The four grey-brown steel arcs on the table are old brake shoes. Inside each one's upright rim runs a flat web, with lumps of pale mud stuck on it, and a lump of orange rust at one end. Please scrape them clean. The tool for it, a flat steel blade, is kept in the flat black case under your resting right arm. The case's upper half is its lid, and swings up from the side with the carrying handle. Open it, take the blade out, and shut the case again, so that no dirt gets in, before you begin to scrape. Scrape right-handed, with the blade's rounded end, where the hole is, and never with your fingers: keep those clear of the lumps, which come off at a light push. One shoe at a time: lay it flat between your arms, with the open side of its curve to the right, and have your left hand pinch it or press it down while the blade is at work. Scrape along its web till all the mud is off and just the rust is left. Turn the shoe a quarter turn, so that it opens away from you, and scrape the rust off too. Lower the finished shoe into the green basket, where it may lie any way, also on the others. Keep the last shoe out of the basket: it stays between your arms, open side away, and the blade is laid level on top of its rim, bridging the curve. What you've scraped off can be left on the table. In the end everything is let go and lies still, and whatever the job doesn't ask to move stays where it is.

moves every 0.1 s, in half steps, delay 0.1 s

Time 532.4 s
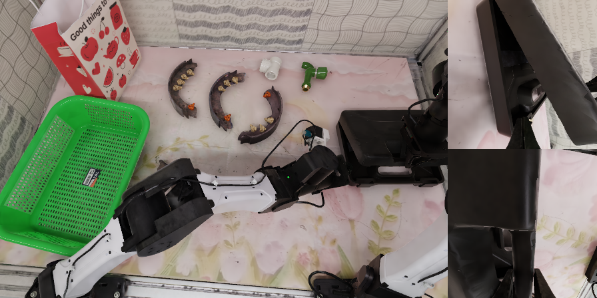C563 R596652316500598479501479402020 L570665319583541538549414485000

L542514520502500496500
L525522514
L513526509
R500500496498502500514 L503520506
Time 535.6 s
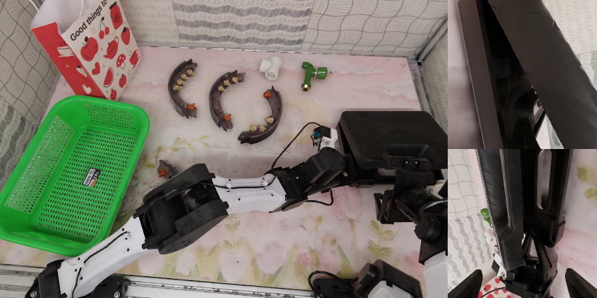C563 R578648307496568573497573432088 L576669322585535539544412483000

R512476519513500491500 L494524497497500508500
R507486511507500493500 L494524497497500508500
R505494506 L494524497497500508500
L494524497497500506500
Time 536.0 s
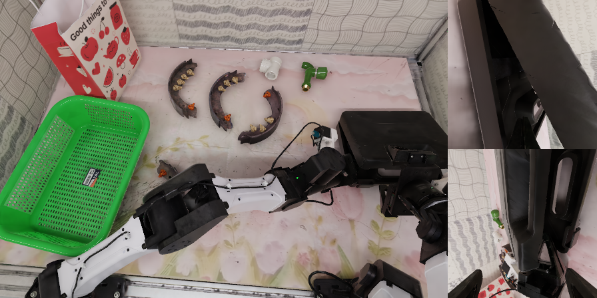C563 R580644310498563578500578437088 L576669322585535539544412483000

L494524497497500506500
L494524497497500508500
L492526497497500508500
R509490535522502496500 L491526495495500509500
R519478573545504492500 L493526491497500508500
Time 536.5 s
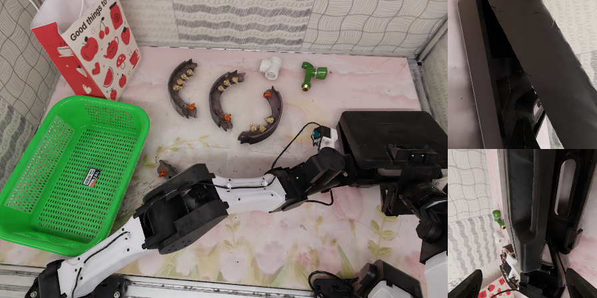C563 R580643311499561579500579439088 L576669322585535539544412483000

R513506579544504494500 L493526489497500508500
R506538570532504499500 L493526489497500508500
R501544552506504503500 L495524488495500509500
R498542542486504503500 L495524488495502509500
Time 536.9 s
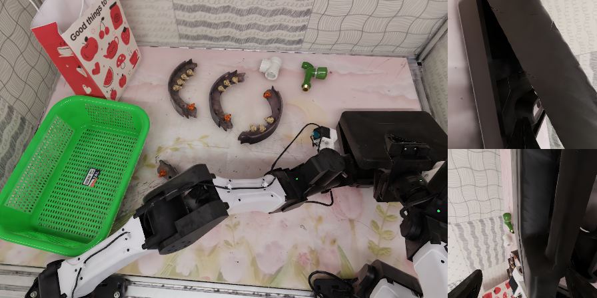C563 R581649320500551586501586449088 L576669322585534540544412483000

R497512532480502502500 L495524488495502509500
R496486526478502502500 L495524488495502509500
R499470516474504502500 L495524488495502509500
R496478502464504505500 L495524488495502509500
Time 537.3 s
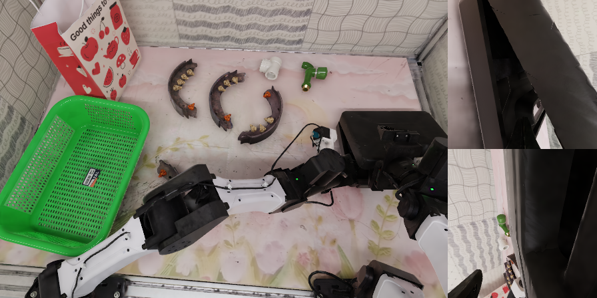C563 R580650326499558581500582442088 L576669322585534541544412483000

R496480500448504505494 L495524488495502509500
R494476501436504504494 L495524486495502509500
R493470513426504501489 L495524488495502509500
R493472515420502501492 L495524488495502509500
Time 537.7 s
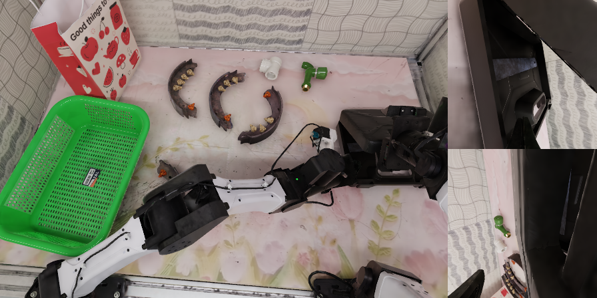C563 R580641332499573569499569427082 L576669322585534541543411484000

R494476527428502501490 L495524488495504509500
R495478533438502502493 L495524488495504509500
R496484541456502500490 L495524486495504509500
R497484553470502501493 L495524486495504509500
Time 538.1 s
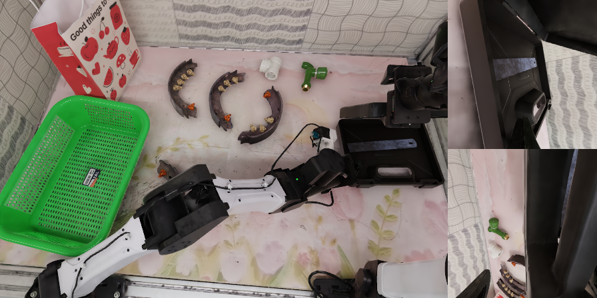C563 R580632344499587549500549413070 L576669322585534541543411484000

R496490561484502499490 L495524488495504509500
R497494571492502499493 L495524488495504509500
R495500579500502500491 L495524488495504511500
R496504585506502499494 L495524486495504509500
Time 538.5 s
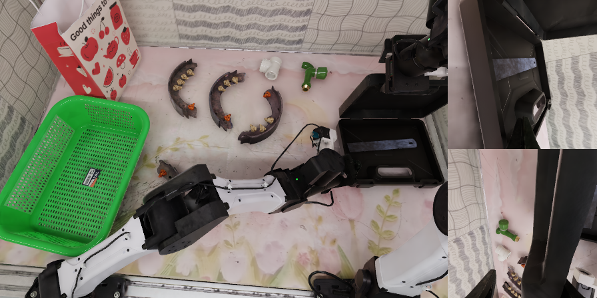C563 R581627359499590544500544410057 L576669322585534541543411484000

R496510583512502501494 L495524486495504509500
R495512581516502501500 L495524486495504511500
R495518571512500501500 L495524488495504511500
R494522563510500501500 L495524488495504511500
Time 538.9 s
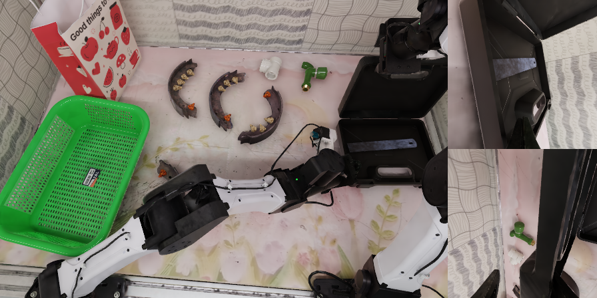C563 R581627371499587550500550413050 L576669322585534541543411484000

R494520543 L495524486495504511500
R494518525 L495524486495504511500
R493514513 L495524488495504511500
R493514509 L495524486495504511500
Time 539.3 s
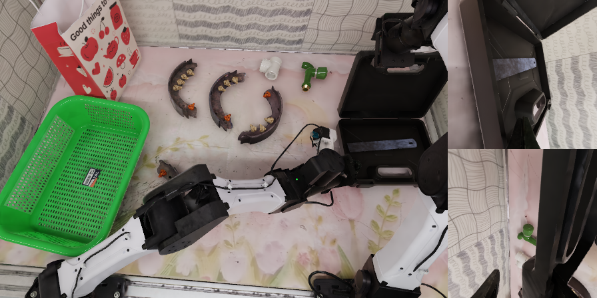C563 R581628376500585553500553415050 L576669322585534541543411484000

R493514509 L495524486495504511500
R493514509 L495524488495504511500
R493512509 L495524488495504511500
R494510505 L495524486495504511500
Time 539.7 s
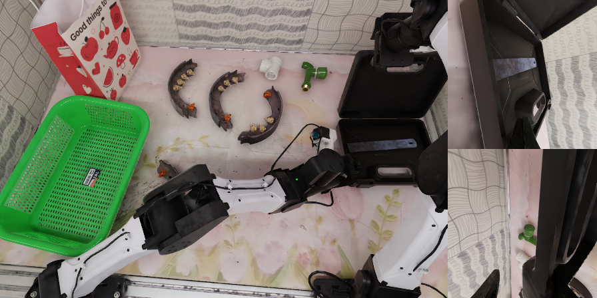C563 R580629377500584553500553416050 L576669322585534541543411484000

R498508500 L495524486495504511500
R500504496 L495524486495504511500
R501502494 L495524488495504511500
R501502494 L495524488495504511500
R502502496 L495524486495504511500
R502502496 L495524486495504511500
R500502496 L495524486495504511500
R500502496 L495524488495504511500
R500502496 L495524488495504511500
R500502496 L495524486495504511500
R500502496 L495524486495504511500
R500502496 L495524488495504511500
R500502496 L495524488495504511500
